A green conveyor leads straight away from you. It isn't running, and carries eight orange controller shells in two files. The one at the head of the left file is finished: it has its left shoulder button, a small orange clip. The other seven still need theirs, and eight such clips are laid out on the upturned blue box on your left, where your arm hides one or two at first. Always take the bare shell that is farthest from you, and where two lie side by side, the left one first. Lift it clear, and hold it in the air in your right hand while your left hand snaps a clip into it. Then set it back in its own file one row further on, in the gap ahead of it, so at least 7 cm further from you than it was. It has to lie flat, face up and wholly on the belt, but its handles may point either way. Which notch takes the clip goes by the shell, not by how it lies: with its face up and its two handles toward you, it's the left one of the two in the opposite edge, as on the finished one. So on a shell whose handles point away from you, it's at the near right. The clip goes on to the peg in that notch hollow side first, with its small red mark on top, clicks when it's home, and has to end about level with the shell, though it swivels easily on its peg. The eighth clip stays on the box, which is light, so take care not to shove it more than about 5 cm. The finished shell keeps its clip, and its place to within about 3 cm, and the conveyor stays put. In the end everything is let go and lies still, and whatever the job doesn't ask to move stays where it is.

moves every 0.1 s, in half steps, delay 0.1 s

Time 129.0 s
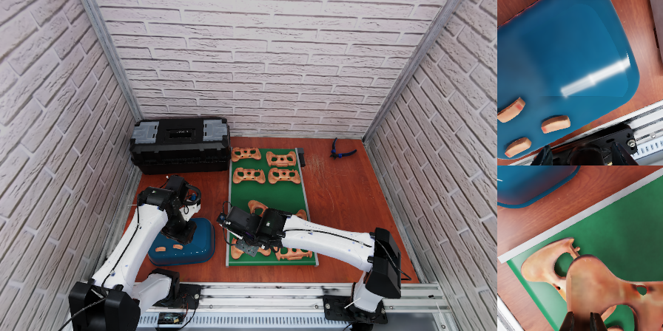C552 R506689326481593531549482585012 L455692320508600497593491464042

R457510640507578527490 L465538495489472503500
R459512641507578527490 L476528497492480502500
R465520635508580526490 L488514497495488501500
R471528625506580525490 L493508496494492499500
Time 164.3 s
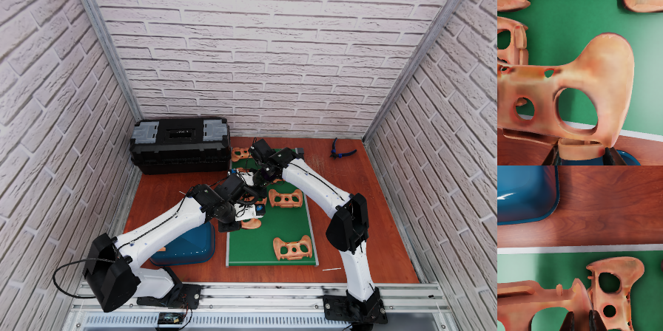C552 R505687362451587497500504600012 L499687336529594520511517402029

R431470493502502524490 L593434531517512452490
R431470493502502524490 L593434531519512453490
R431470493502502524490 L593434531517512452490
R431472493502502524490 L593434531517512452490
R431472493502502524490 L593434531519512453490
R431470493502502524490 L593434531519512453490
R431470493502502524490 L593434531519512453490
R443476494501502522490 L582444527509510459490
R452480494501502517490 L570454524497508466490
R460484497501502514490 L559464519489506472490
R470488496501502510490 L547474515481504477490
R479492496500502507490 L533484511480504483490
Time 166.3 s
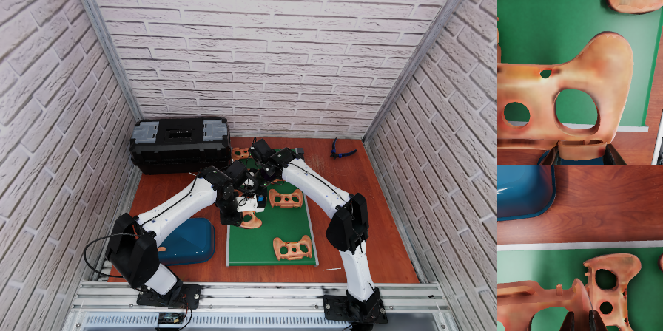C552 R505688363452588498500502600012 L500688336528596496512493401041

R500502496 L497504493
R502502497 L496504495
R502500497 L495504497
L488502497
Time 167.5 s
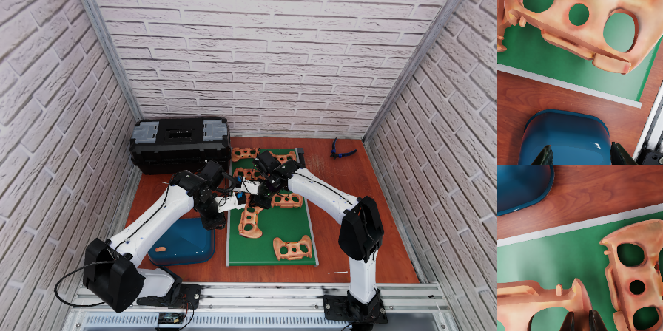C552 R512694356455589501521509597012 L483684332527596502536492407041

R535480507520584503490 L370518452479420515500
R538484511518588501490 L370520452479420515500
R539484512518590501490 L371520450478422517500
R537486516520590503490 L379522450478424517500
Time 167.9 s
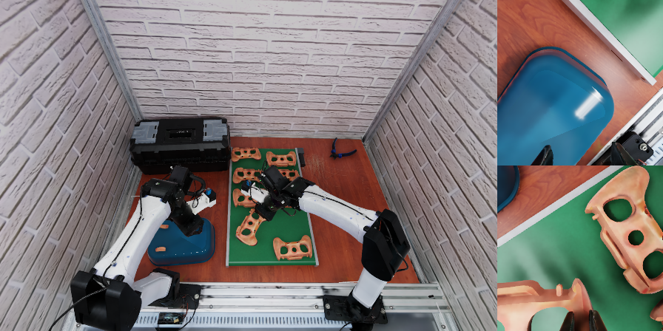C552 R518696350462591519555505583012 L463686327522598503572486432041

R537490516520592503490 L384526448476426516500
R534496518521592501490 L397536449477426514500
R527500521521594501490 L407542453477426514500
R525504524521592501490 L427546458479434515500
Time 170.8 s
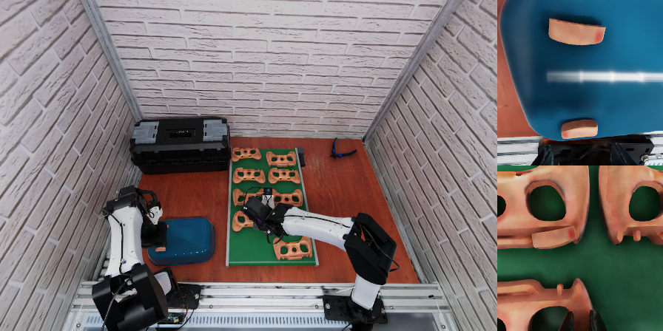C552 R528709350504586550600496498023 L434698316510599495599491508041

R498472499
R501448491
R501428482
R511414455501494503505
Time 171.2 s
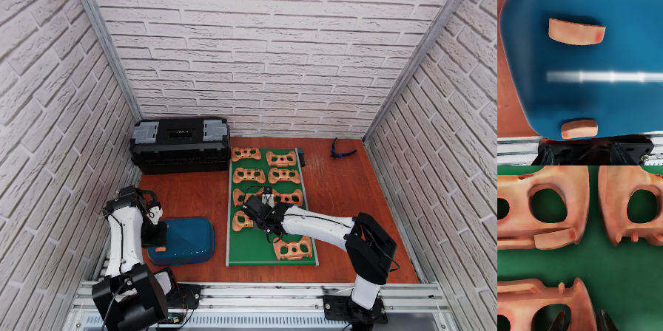C552 R527706350505587550600495499024 L434698316510599495599491508041

R519408430502494504505
R534428399501490503500
R549458377500490500500
R558498374498490496500
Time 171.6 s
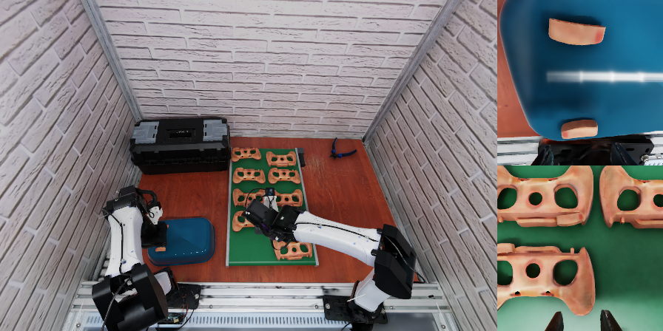C552 R527694339498585552600499504029 L434698316510599495599491508041

R555516386497492498500
R546528413498494499500
R536530433499496502500
R525526459
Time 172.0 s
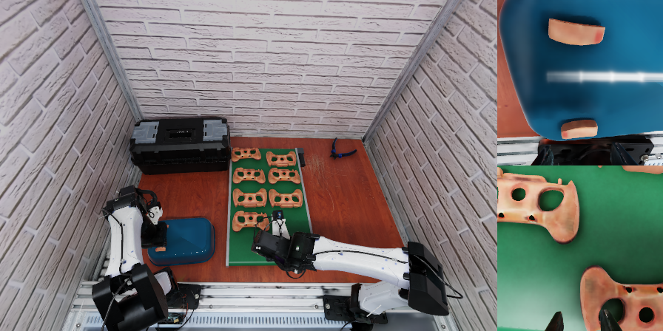C552 R534697321496586551599497512029 L434698316510599495599490508041

R516518474
R506504490503502507500
R505498496503502507500
R504494500
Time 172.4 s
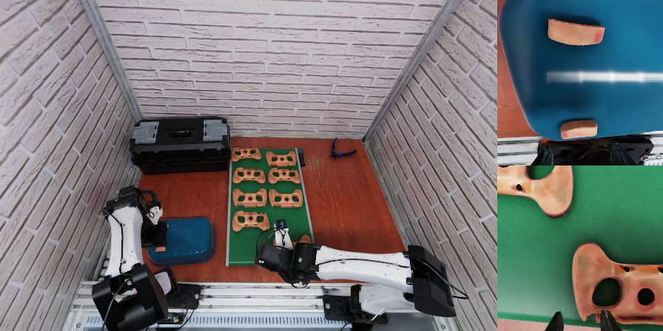C552 R536701316496586550599497513029 L434698316510599495599490508041

R506494501
R507496500
R508496498
R507496500
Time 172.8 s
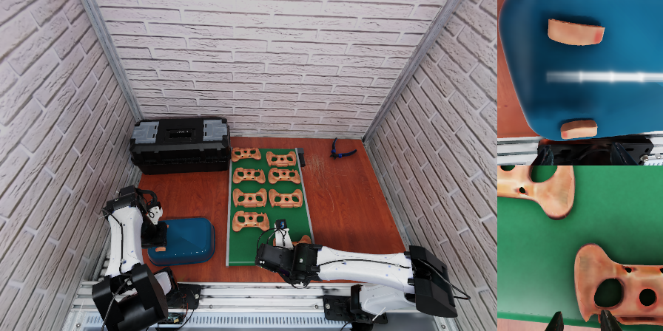C552 R536701316494586551599499513029 L434698316510599495599490508041

R504498500
hold
hold
hold
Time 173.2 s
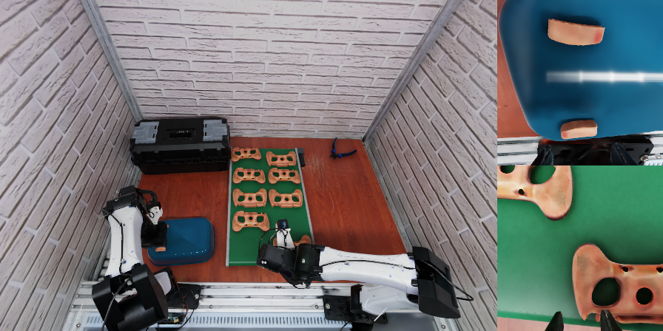C552 R537700316494586551599499513029 L434698316510599495599490508041

hold
R501508503 L500504500
R500514507 L500510500
R500526512 L501518498
R498532515 L500524500
R497534517 L498522503502502501500
R493526512 L498514508
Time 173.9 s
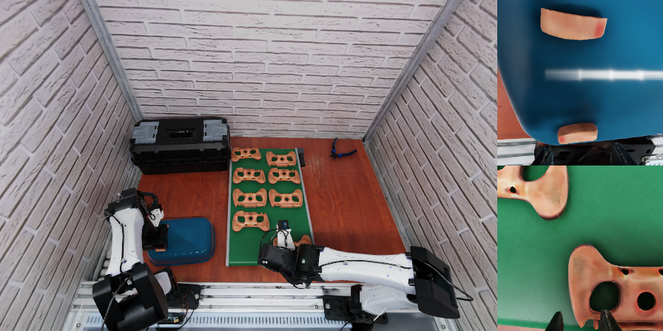C552 R538704317494585552599500511029 L435701315511599493599490508041

R491524511 L497512510
R490522508 L498514508
R495526509 L497516505
R496528507 L497516505
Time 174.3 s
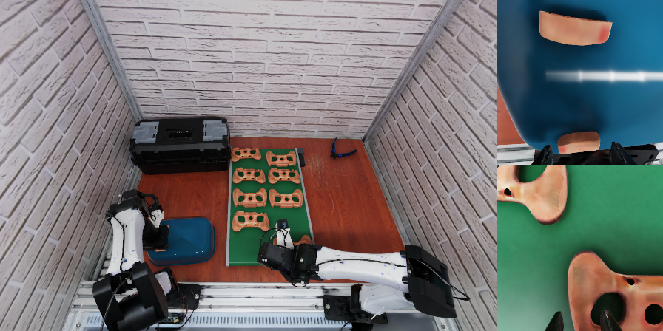C552 R537706319494585552599500511029 L435703315511599494599490508041

R494524506 L499512506
R495522504 L499512506
R493522503 L497512505
R496520502 L497510505
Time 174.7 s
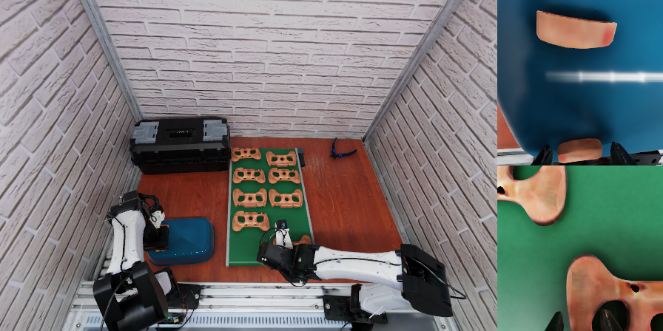C552 R537708320494585553599500511029 L435704315510599494599490508041

R496516502 L497508505
R497514501 L497506505
R496512500 L498506503
R497512498 L498504503
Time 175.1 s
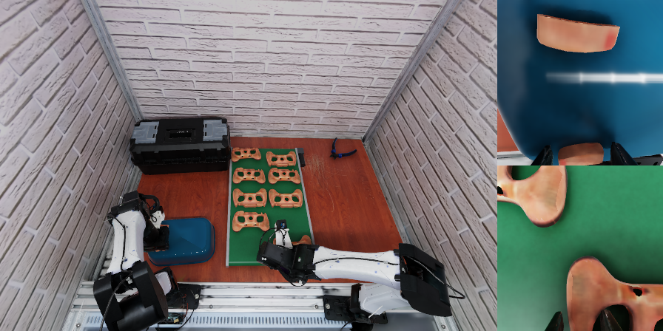C552 R537709320493585553599501511029 L435705316510599495599490508041

R498512499 L499504502
R498510499 L499504502
R497506498
R497502498
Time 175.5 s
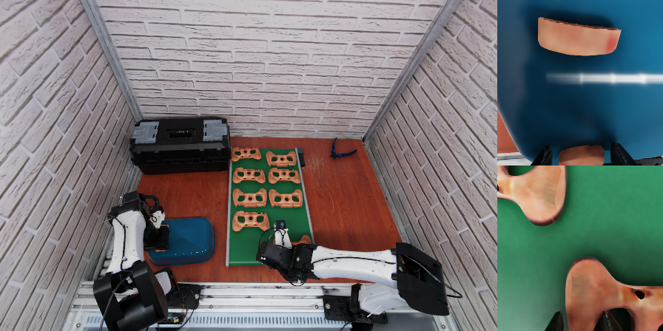C552 R537710320494585552599499512029 L434705316510599495599490508041

hold
hold
hold
hold
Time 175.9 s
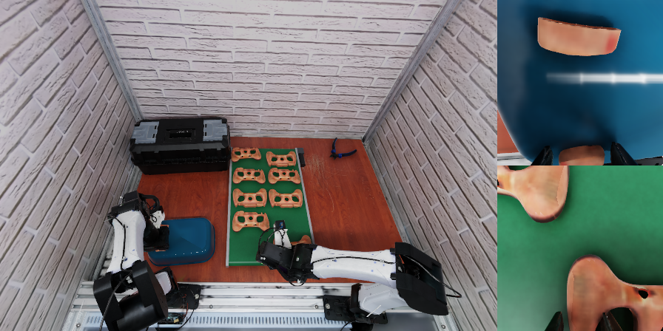C552 R537710320494586551599499513029 L434705316510599495599490507041

R500498500501500503471 L500502500500502500460
R500498500501500503471 L499502502500502500460
R500498500502500501487 L500502500500500500472
R500500500502500501488 L500502500500500500472
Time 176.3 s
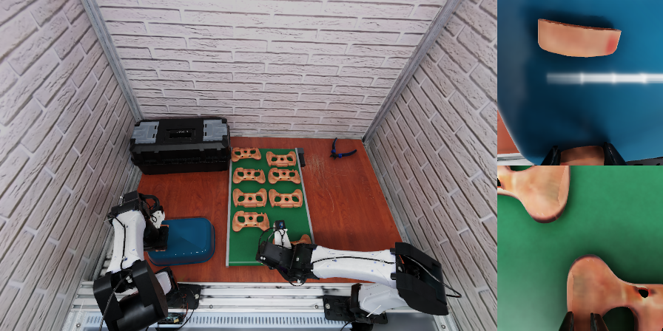C552 R536710320494586551599500513013 L434705316510599495599490507030

R503500499502500501488 L500502500500500500472
R502492501 L500494500
R502484501 L500488500
R500464500501498498490 L507470500500504500490
R499444497501496498490 L514454499501508498490
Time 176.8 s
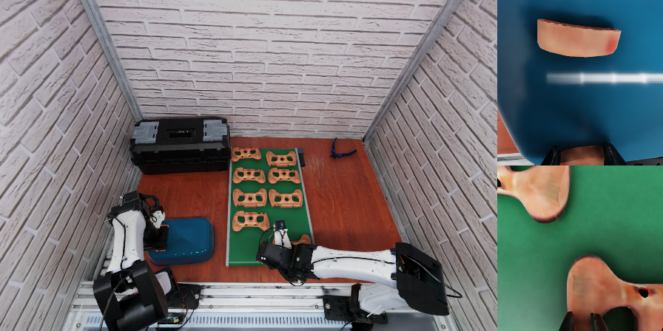C552 R537710320494586551599499513013 L434705316510599495599490507030

R491424495499484497490 L534428502502518497490
R486414492498472496490 L552414499504528493490
R483420482497454489490 L579408494505542489490
R481430474494440482490 L596410488504548486490
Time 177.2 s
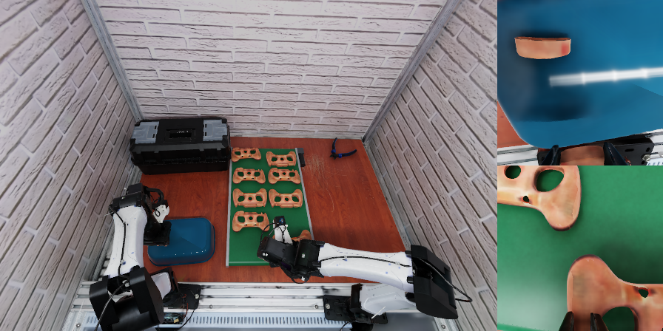C552 R535700320490586550598500520013 L439697319510599496599490495030

R474442466494428480490 L612420486502552485490
R468450457492422479490 L618428487503552483490
R460458450494418480490 L621438489503548483490
R454462444493414481490 L621446497502546485490
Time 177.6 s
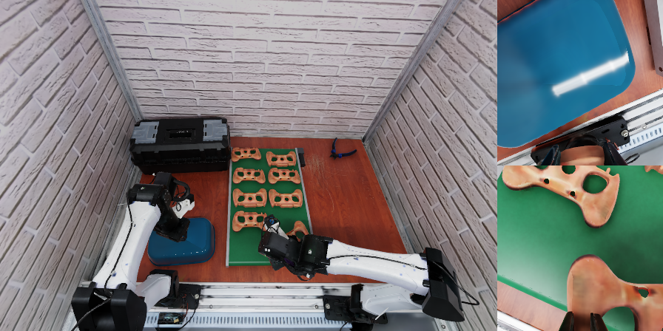C552 R530692315481589542584492554013 L458685319516599496588484456030

R451470442493414481490 L623452502504546486490
R448476440491414480490 L622452507505546484490
R446482439492414479490 L622450511508546484490
R447484437492414479490 L624450515510548483490
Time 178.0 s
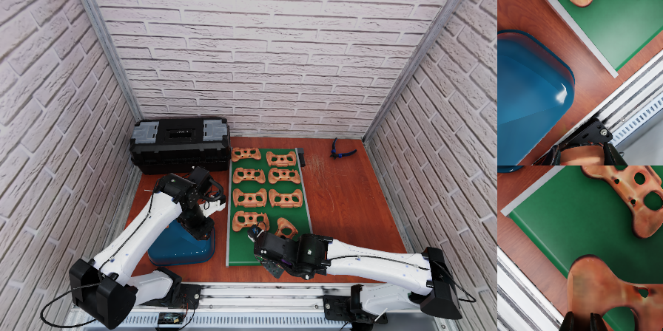C552 R524689309475592531559489580013 L476680320519598491572480434030

R449482438491414480490 L626450516511550481490
R451480438490414482490 L627452514510552480490
R456484441492422483490 L615458507511554478490
R463486445490428485490 L603464497510558480490
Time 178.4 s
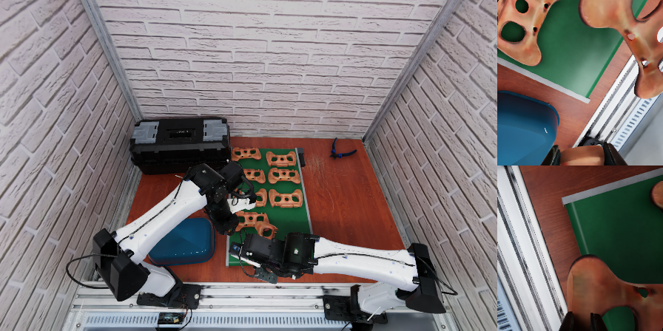C552 R516687302475595517523488597013 L495674323522597488549478416030

R474488454493444489490 L575474485509554482490
R482490464494458491490 L557480479510550483490
R491492473494472494490 L533486476508538486490
R494492480495482497490 L521488477506528487490
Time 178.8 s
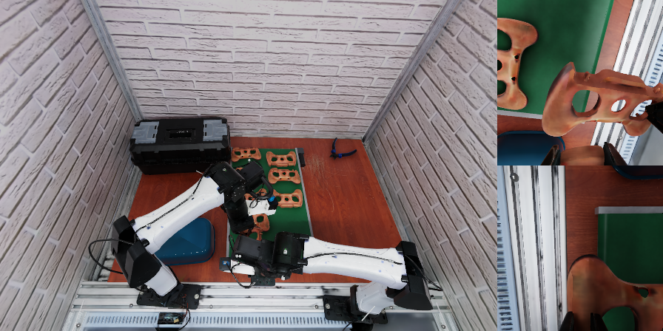C552 R512686297477597509495490599013 L507673320525596484522479405030

R493494484497490498490 L513488487505518489490
R492492486496492500490 L508490491502510492490
R491492488497494501490 L507488492502506492490
R491492488497496501490 L505486491501504494490
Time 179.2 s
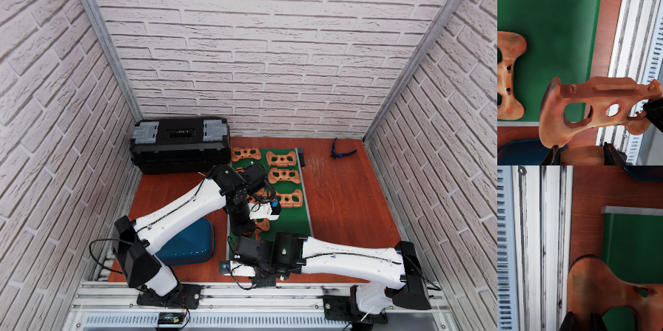C552 R512686296478597508492490599013 L508673320525595484516479403030

R493494489 L505486491501504494490
R495498492 L505486491501504494490
L505486491501502494490
L503486495
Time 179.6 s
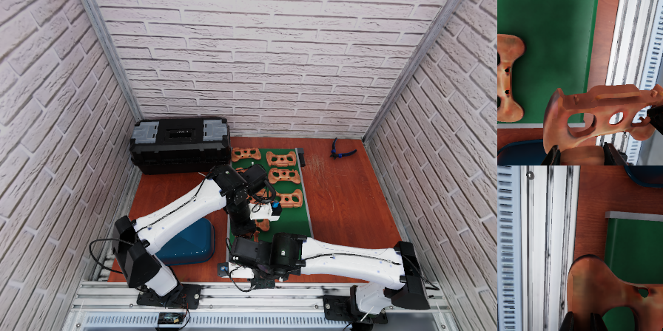C552 R511685295478597507491491599013 L508673319526595483514479403030

L502488497
L500492500
L502496501
hold
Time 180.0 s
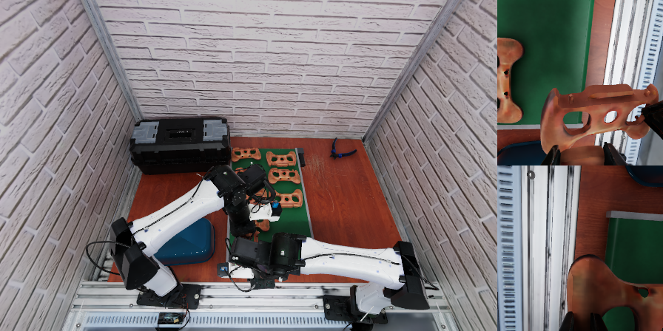C552 R511685295478597506491491599013 L508672318527595483513479403030

hold
L510498503
L518496504
L540498508503498499490
L557508511503496502490
L564526513503494502490
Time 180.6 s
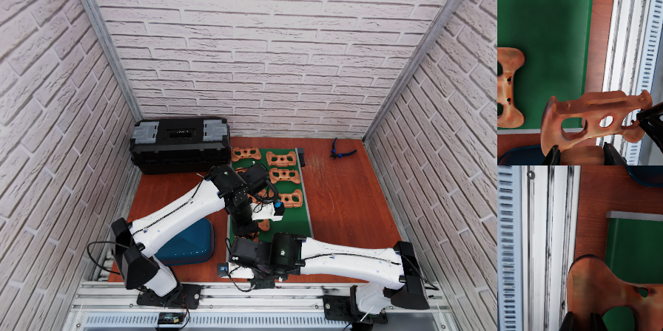C552 R511685295478597506491491599013 L512670318530594485511481403030

L561540519504492500490
L546546521504490498490
L531550519503490495490
L514550516501492498490
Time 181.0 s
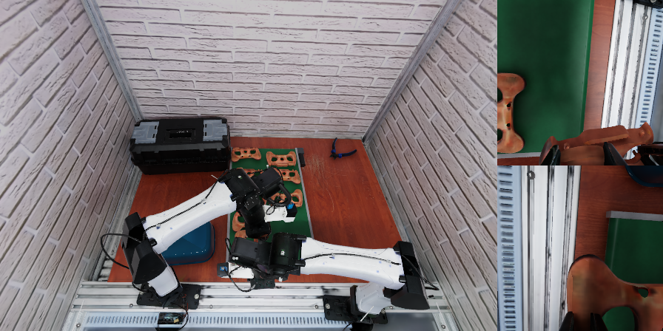C552 R511685295478597506491491599013 L521674319533593486512482402030

L507538511502494497490
L507518511503496495490
L504508509502496497490
L502502508
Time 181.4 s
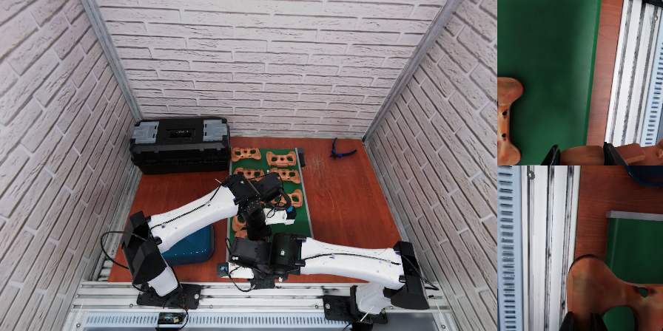C552 R511685295478597506491491599013 L522678319534593487513482402030

L499502506
L498504503
L498504503
L497504501
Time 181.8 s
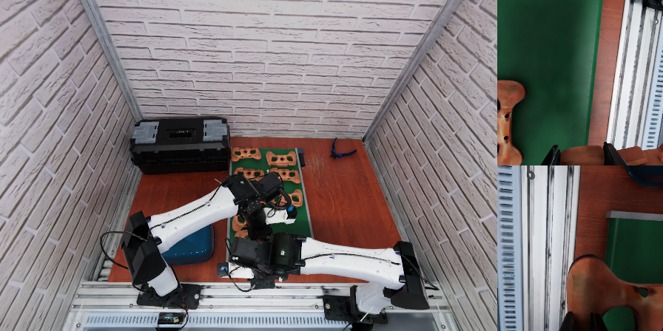C552 R511685295478597506491491599013 L522678320535593488513482402030

hold
hold
hold
hold
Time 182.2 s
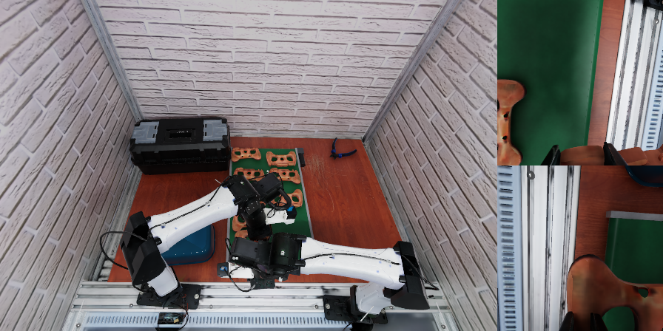C552 R511685295478597506491491599013 L522679319534593487514482403030

hold
L496502502
L495502501501500503490
L487504502503500507490
L481506500504502509490
L473508498503502514490
L467510496501502517490
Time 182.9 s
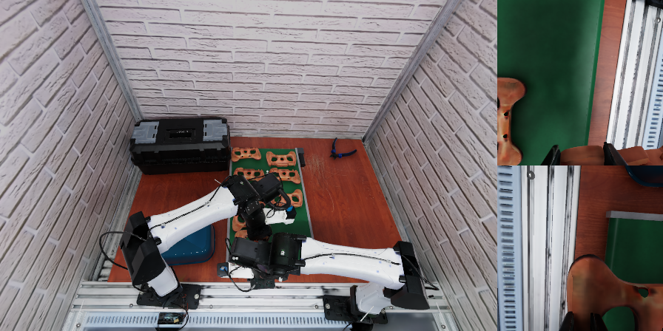C552 R511685295478597506491491599013 L521679320533594488514482403030

L464510494501504517490
L464510494502504520490
R514500504500504496490 L454514491500504523490
R530502509502508489490 L444520485495504527490
